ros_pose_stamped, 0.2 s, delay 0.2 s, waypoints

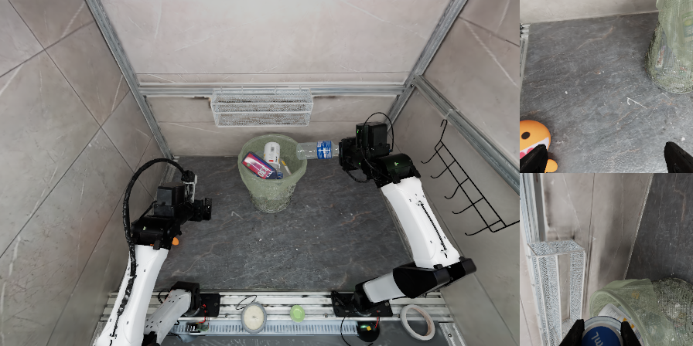R 410 -226 398, 84 3 -54, -53 -14 -84, 29. L 268 276 285, 73 -8 -68, -11 -99 -1, 91. Camera -114 57 902, 64 0 -77, 0 -100 0
right_pose: {position: {x: 0.4101, y: -0.2264, z: 0.3977}, orientation: {x: -0.667, y: 0.568, z: -0.355, w: 0.326}}
right_gripper: {position: 0.0287}
left_pose: {position: {x: 0.2677, y: 0.2759, z: 0.2846}, orientation: {x: 0.914, y: -0.053, z: 0.401, w: 0.021}}
left_gripper: {position: 0.0913}

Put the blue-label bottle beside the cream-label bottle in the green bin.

right_pose: {position: {x: 0.4641, y: -0.0943, z: 0.4162}, orientation: {x: -0.636, y: 0.515, z: -0.326, w: 0.473}}
right_gripper: {position: 0.0019}
left_pose: {position: {x: 0.2699, y: 0.2770, z: 0.2789}, orientation: {x: 0.918, y: -0.051, z: 0.394, w: 0.018}}
left_gripper: {position: 0.0922}
